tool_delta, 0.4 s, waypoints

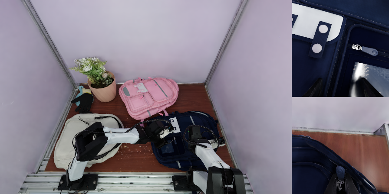R 373 819 284, 77 62 13, 13 5 -99, 10. L 102 829 354, 59 77 24, 37 0 -93, 57. Camera 876, -1 77 64, 100 1 0

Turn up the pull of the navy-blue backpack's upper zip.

R532472533532502469490 L469511509496490501499
